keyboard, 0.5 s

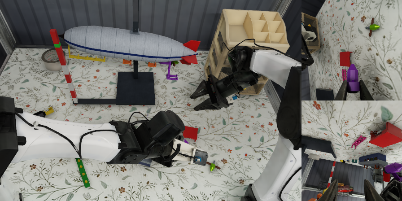R 179 576 464, -72 70 -2, 19 17 -97, 38. L 115 596 320, 60 69 42, -20 63 -75, 18. Camera 696, 4 78 63, 100 -5 0

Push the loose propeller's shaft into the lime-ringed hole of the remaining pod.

R> a2 r2 s12 k16 e7 l2 L> d1 r7 w34 i15 e8 j7 x13
